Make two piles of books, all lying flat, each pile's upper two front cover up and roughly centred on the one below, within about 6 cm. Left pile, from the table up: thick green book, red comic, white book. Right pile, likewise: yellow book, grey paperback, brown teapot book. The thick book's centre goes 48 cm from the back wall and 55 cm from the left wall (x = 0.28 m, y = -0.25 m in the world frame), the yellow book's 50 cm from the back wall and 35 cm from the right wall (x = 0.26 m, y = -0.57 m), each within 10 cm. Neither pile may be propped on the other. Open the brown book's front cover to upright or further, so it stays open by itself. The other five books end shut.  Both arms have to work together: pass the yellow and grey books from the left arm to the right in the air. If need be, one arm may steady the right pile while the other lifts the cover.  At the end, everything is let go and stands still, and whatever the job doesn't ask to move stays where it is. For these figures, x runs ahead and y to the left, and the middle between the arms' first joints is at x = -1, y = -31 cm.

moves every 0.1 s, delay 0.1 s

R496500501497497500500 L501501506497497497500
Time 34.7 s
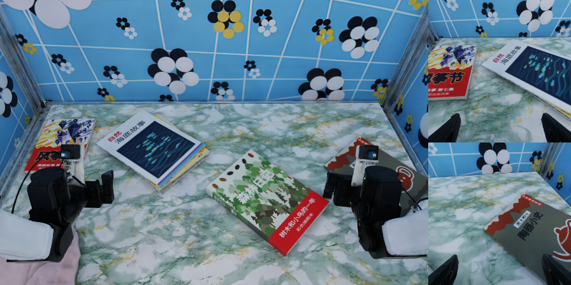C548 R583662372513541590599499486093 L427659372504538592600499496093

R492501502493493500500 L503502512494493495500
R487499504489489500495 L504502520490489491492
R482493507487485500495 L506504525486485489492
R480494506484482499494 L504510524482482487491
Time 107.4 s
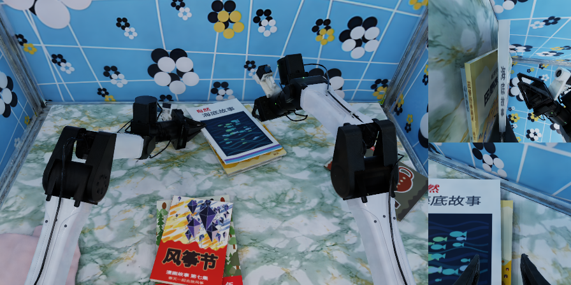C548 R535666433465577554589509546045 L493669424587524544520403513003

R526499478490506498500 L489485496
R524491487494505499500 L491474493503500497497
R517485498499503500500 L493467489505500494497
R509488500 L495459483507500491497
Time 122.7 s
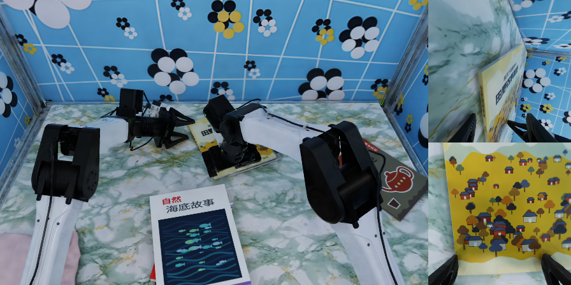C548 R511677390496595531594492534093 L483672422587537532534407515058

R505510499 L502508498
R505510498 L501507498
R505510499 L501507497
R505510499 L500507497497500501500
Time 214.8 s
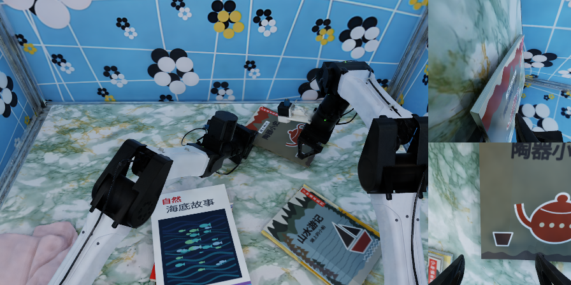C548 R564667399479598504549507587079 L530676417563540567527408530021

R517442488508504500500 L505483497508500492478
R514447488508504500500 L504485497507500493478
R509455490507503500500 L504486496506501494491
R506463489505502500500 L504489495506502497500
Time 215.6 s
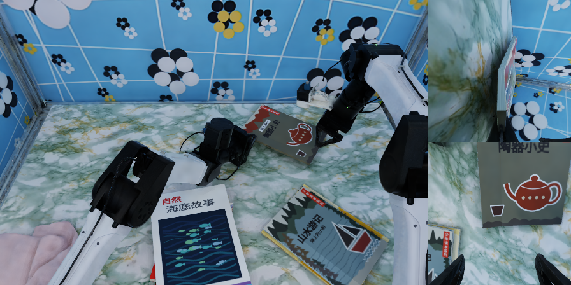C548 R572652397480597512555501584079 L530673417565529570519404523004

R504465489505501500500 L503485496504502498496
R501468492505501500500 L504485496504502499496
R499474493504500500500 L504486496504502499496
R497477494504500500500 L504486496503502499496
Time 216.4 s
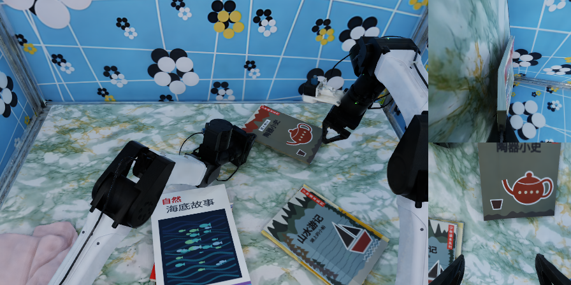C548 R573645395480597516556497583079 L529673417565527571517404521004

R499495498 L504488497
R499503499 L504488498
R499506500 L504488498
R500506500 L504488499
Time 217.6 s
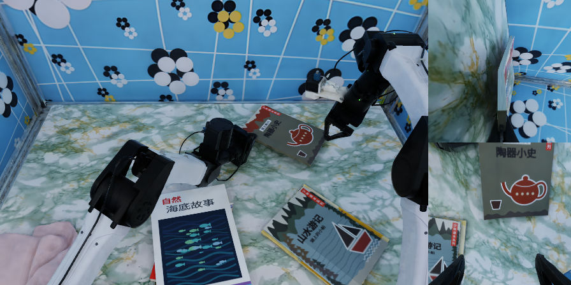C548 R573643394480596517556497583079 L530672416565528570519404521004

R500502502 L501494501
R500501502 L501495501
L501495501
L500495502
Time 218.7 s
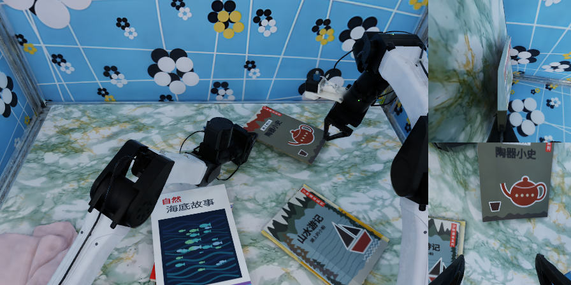C548 R573643394480596517556497583079 L530671416566527570518404520004

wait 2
L499484501
L499469501
L501464494504499497496
L503464488508499493496
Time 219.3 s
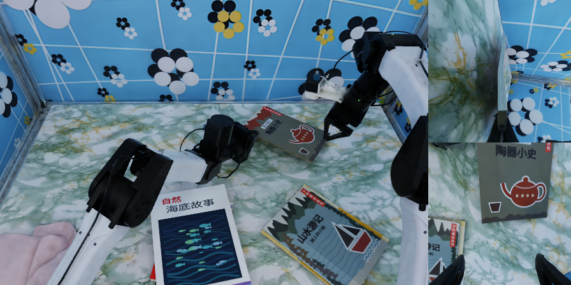C548 R573643394480596517556497583079 L531665415567527570518404520004

L504465481511500490496
L504459480513500487496
L501453489513498487496
L501442487513502487496
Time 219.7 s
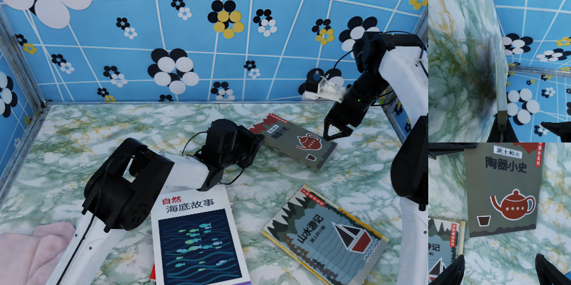C548 R573644394480596517556497583079 L534665407570524567517403517004

L502437482512506487496
L500444486510506488496
L504453478509510489496
L508465470507514490496
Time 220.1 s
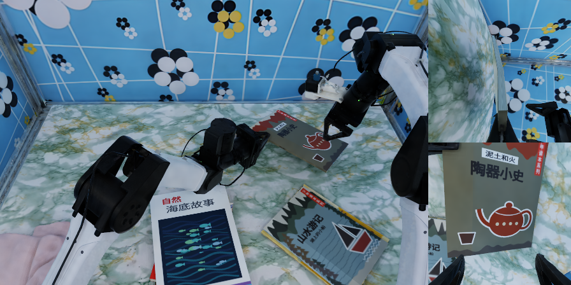C548 R573644394480596517556497583079 L536655401575517564513401511004

L506476470505514492496
L509478465505516492496
L510476463505518492496
L507472468506515492496
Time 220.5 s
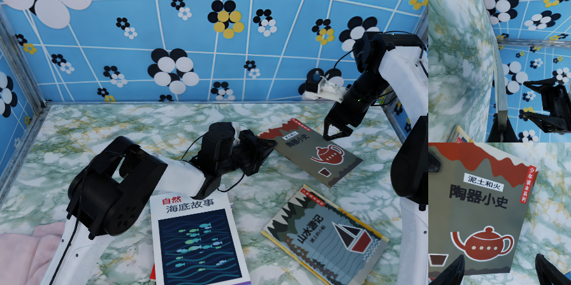C548 R573644394480596517556497583079 L540655389586516549512401511004

L509470466506517491496
L509470463507518491496
L507473467506516492496
L507476464506517492496
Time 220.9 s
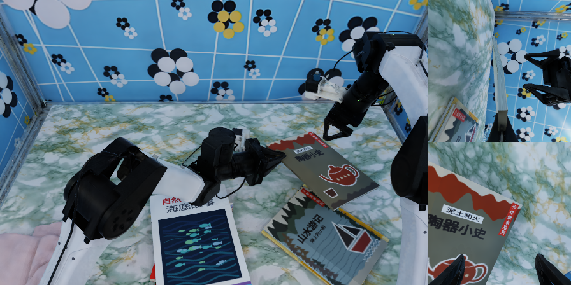C548 R573644394480596517556497583079 L544653377594513532511401509004

L508477461506518493496
L506479467505516493496
L507480464505517493496
L507481462505518493496
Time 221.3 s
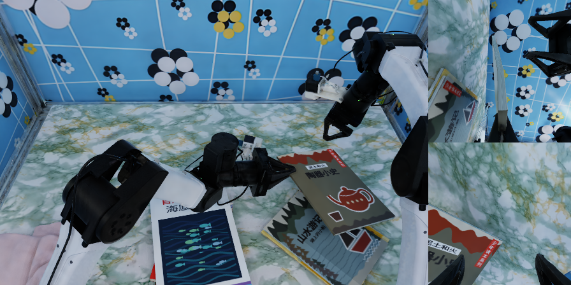C548 R573644394480596517556497583079 L548651366598511514510401507004

L505483467505515494496
R505503493499504501493 L504493470505514495496
R511506486499508501493 L503503473504513496496
R517510475498514503484 L500517483504509500496
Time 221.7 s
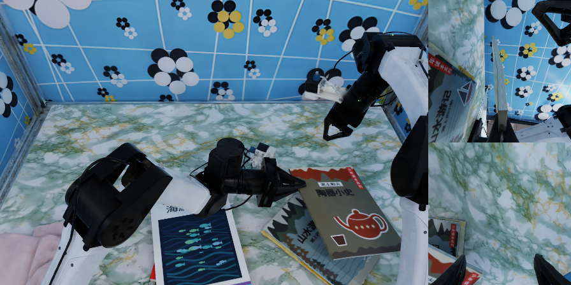C548 R573647392480597515557500582072 L551651355600509498509401505004

R524505470500519503487 L498531492503505504496
R521495479504517502493 L497535498502501506496
R520495481505518503487 L496541502500499509496
R519500479504519503487 L496543503499499511496
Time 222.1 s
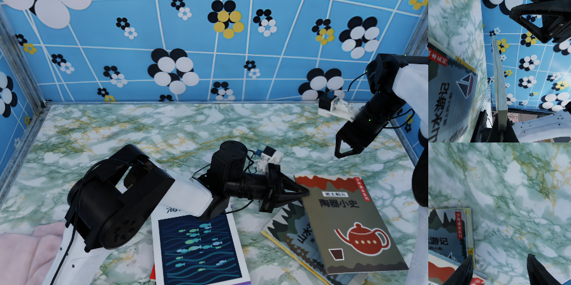C548 R581650383481597515571503570054 L551653352599511492511401499004

R517504478502518503492 L496539504499498510496
R520505476502519503486 L497533504499498508496
R522504476503520503487 L498526506499498505496
R518504477503518503493 L498522507499497503496
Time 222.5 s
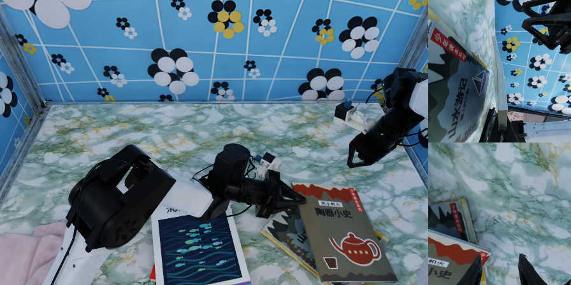C548 R587655373481597516583507556034 L551659350598518491518402499004

R520504476503519504487 L500522507499497506526
R520505476503519504487 L502522508500497510526
R517505477502517504493 L503522508500497511519
R518506475501518503487 L503526507500496515517
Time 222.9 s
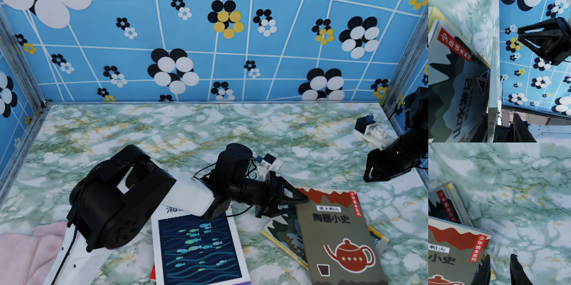C548 R595659364482597518592510538022 L552660351597523490522403498029

R518506476502518503488 L502530505500496517516
R516506476501517503494 L500530506499496517508
R516505478502516503491 L497528507500496515505
R512503483502514502491 L495527507500496513505
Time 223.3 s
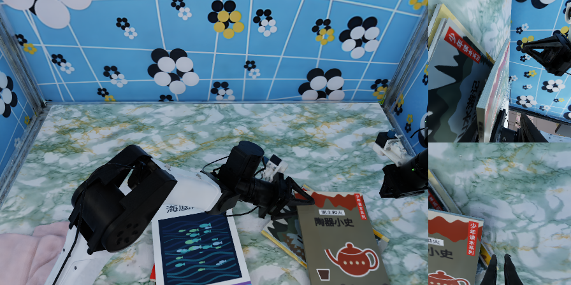C548 R600662357483597519597513523005 L554663350594532490532405497046

R509503484502512502500 L494526507500496512500
R505500490502508502500 L494522508499496509500
R502498495502504501500 L493518508500496509500
R499497498503502501500 L492517509500496509500
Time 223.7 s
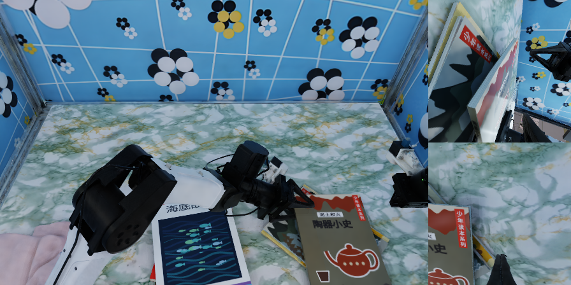C548 R604664353484596521598514511000 L553666350591540490540408497049

R498497498 L488515509500496508500
R498497497 L487512509500496506500
R498496497 L485510510500496504500
R499496498 L484508510500496504500
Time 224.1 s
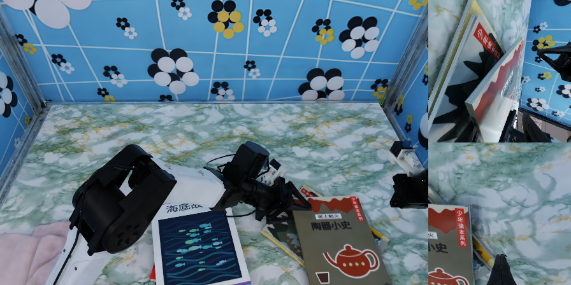C548 R603664352483596522598514511000 L552668350589544490544410497049

R499498499 L483507509500496503500
L481507510500496503500
L483507511500496503500
L486507511500496502500
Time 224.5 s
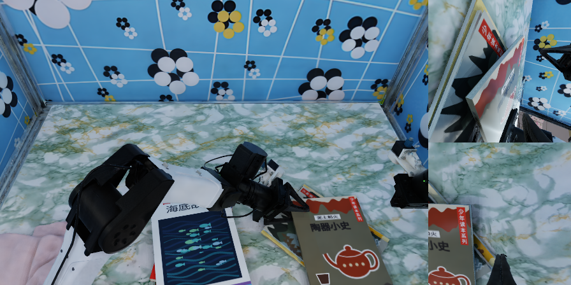C548 R603663352483596523598515511000 L550668349589545490545411497049

L488507509500496502500
L489507508499497502500
L490506509500497502500
L491504509500497502500
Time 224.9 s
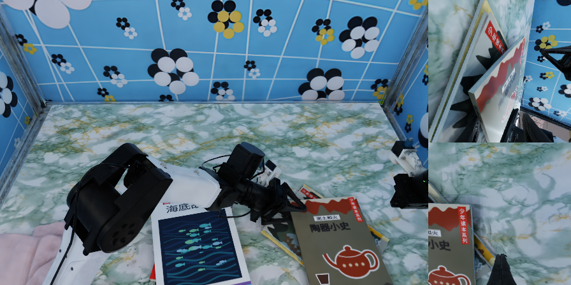C548 R603663352483596523598515511000 L549669350589545490545411497049

L492504508500497502500
L494504505500498502500
L496507501
L498509499
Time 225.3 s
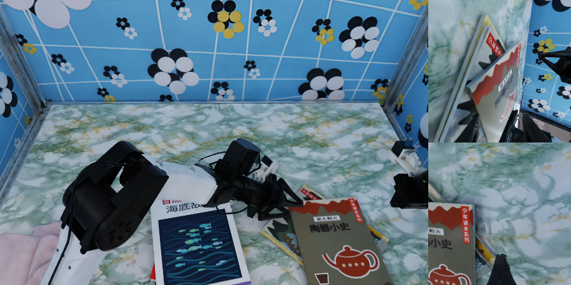C548 R603663352483596523598515511000 L547668352589545492545411497049

L498508499
L499506499
L499505499
L500505499
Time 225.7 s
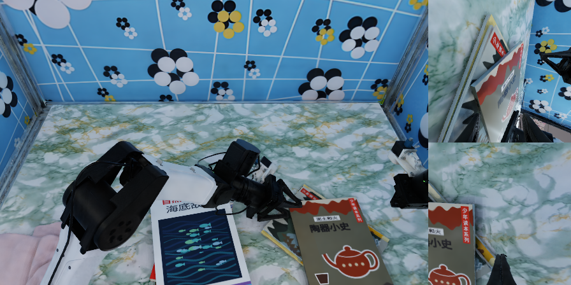C548 R603663352483596523598515511000 L547669352588546493546411497049

L500503499
L500503499
L501503499
L501503499
L500502499
L500502500
L500502500
L500502500
L500502500
L500502500
L500502500
L500502500
R494504487 L499503487500505503495
R489509474499502500500 L498505474501509506495
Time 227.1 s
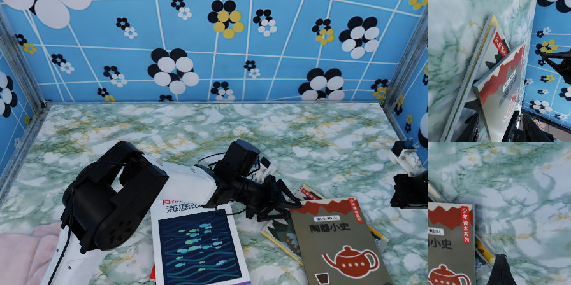C548 R603663352483596523598515511000 L547669352588547493547412497048

R488508472 L497504472501510507500
R489506472501503499500 L497501465501513508493
R490507473502503498500 L496502457500516510493
R491508475501503498500 L496501459499514510500
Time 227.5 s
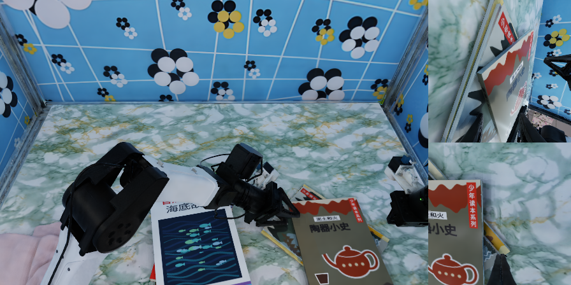C548 R598667340483596522598516509000 L546672345584553486552415490038

R494514487 L496505469500510514483
R499520499 L495510480501506518484
R501519502 L496507490502503515491
R501518503 L496508497503501513486
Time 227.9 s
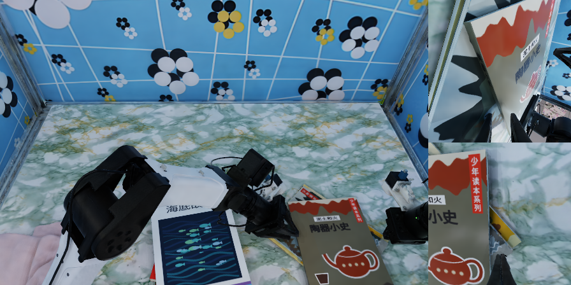C548 R596672335483596523598516506000 L546673338575563479561423484022

R500515505 L493516498502500513486
R497513504 L497517496501500511491
R494511502 L503514495501501508500
R492507501 L506509495500501504500
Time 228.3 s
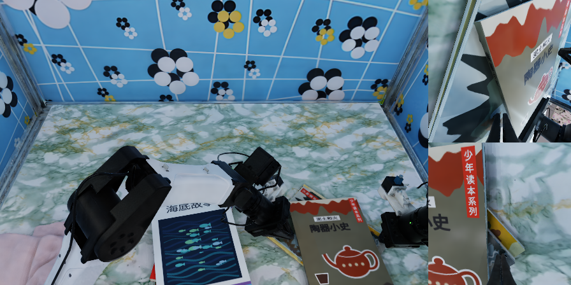C548 R594675336483596524599516507000 L545675338569570481568429483003

R492505500 L506506495
R492503500 L505505495
R496501501 L504505496
R495500501 L503505496
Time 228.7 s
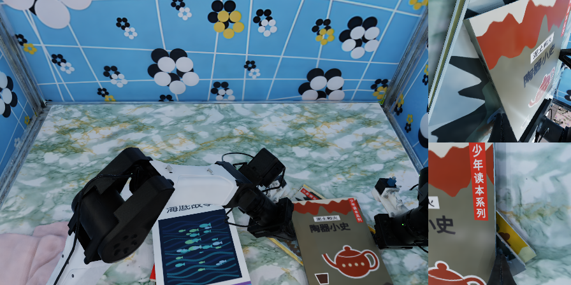C548 R592676336484596524599515506000 L546675338568571481568429482002

R492500500 L502505497
R490500500 L502505497
R490500499 L502505497
R493500499 L502505497
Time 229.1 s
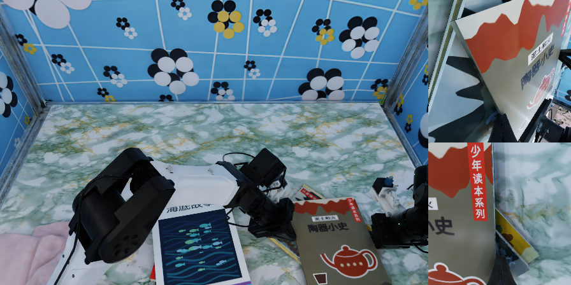C548 R591676336487596524599512506000 L546675338568571481569429482002

R493500499 L502505497
R493500499 L502505497
R493500499 L502505497
R493500499 L502505497
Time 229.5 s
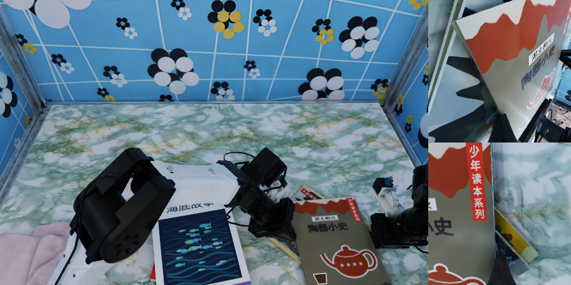C548 R591676336487596524599512505000 L546675338567571480569430482002

R493500499 L502504497
R493500499 L502504497
R493500499500499503500 L502504497
R493500499500499503500 L502504497
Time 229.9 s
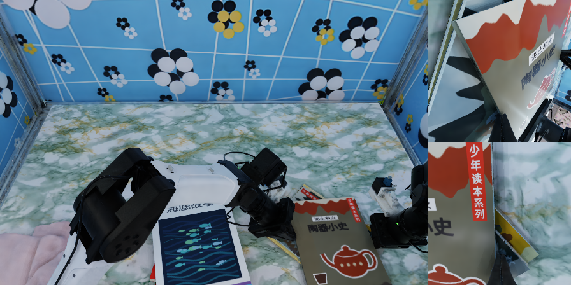C548 R591676336488596524599511505000 L546675338567571480569430482002

R493498499500499503500 L502504497
R492496499500499503500 L502504497
R492493499500499503500 L502504497
R493490500500499504500 L502505497
R492485500500499504500 L502504497
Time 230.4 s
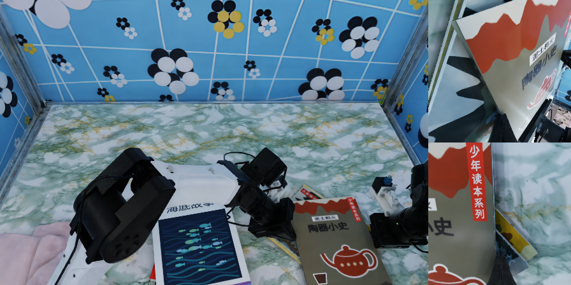C548 R591675336489596524599510505000 L546675338567571480569430483002

R492480500500499504500 L502504497
R489472500500499504500 L502504497
R485467499499499504500 L502504497
R480462499499499504500 L502504497
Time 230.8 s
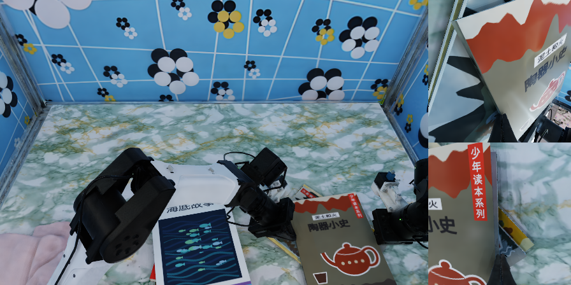C548 R591669336489596525599510505000 L546675338567571480569430483002

R475460498499499505500 L502505498
R464467496498499506500 L502505497
R454475494497499507500 L502505497
R447483492496500508500 L502505497
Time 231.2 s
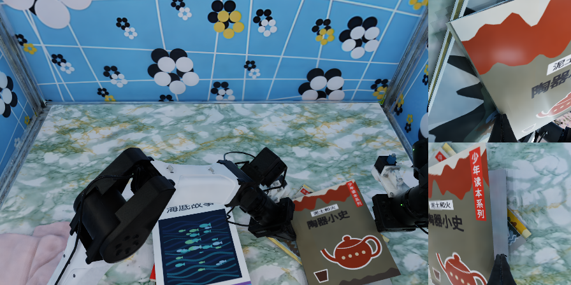C548 R586655338495596529600503506000 L546675338567572480570430483002

R445485490494500514500 L502504497
R443487487492499520500 L503504497
R441491485490498524500 L500500498
R443493483489498524500 L497495500
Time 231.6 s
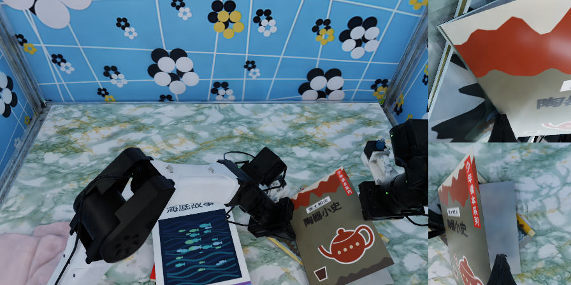C548 R577647339496594533600503505000 L546675338567572480570430484002

R442495483489497525500 L487485503
R460489491493502516500 L477475505
R480488501498504508500 L477475506
R484487507501504505500 L470466507
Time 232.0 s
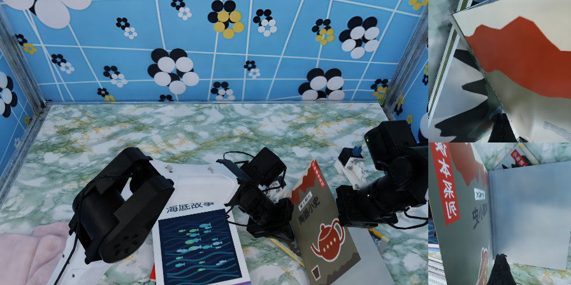C548 R560647332473594521596526509000 L544675337565573479571431483002

R485488509502505504500 L467457511501500496500
R485489510502504503500 L466455510501501496500
R482489511503504504500 L464452510501501495500
R481490513504504504500 L463454508501502495500
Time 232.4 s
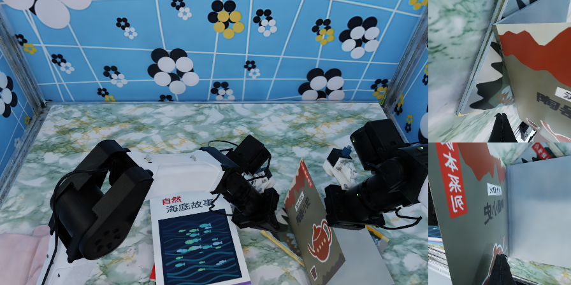C548 R552645330466592518594533508000 L534668342565574481572432484002

R483491514505504503500 L466461504500503496500
R480493516505504504500 L471465501500503496500
R477496516505505505500 L476468499500503496500
R497491518505505504500 L484472496500502496522
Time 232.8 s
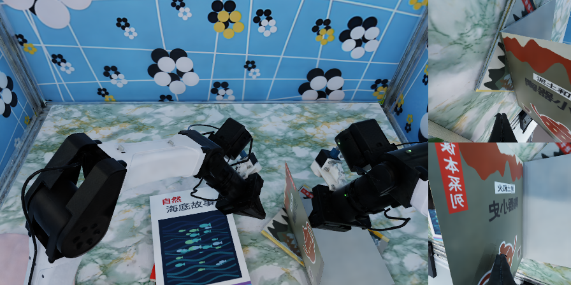C548 R545644329461591517592538508000 L527662344565574481572432483002

R520487519505505502500 L489475496500502496522
R529488518505505499500 L492478497500502496512
R532487515505502496514 L493480497500501496500
R529488512506498495512 L495479499500501495500
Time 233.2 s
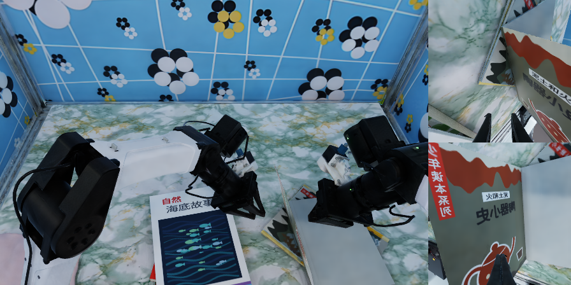C548 R548643331458589519591542502001 L525660343564574480572433483024

R531489511506498495509 L495479500501501495500
R530491511505498494500 L496481500501500495500
R523492509505497494500 L497487499501500497500
R520493510505497494523 L499495498
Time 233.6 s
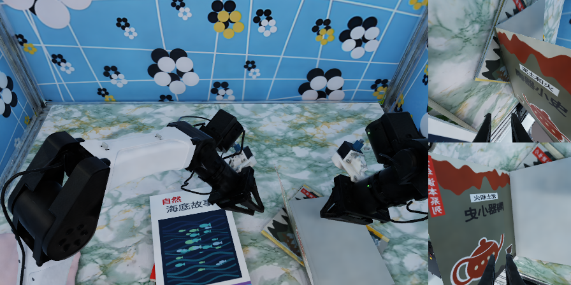C548 R555640332460589520591541502012 L524655343567571481569430482024

R518495510504498494523 L500502499
R519496510504498494513 L500505499
R519496511504499494500 L500505499
R519496511504499493500 L500504500
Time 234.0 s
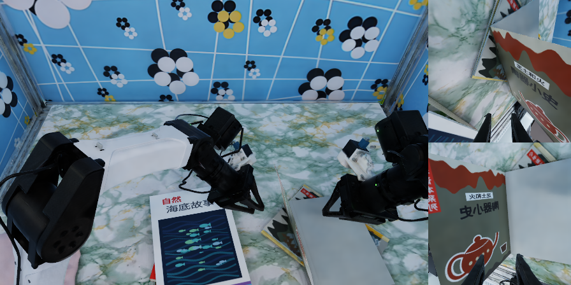C548 R558640332461590519592539504035 L524654343568571480569430482024

R519496511504499493500 L501503501
R517496511504499494500 L501502501
R516497510504500494500 L501502501
R514497510504500494500 L501502501
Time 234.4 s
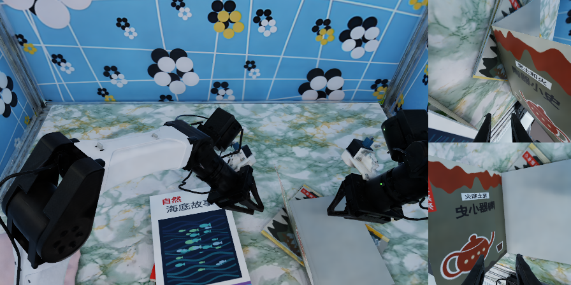C548 R560640332461590519592539505035 L523655343567571480569430482024

R512497510504500494500 L501502501
R512497510504500494500 L501502501
R512497510504501494500 L501502501
R511498509503501495500 L500502501
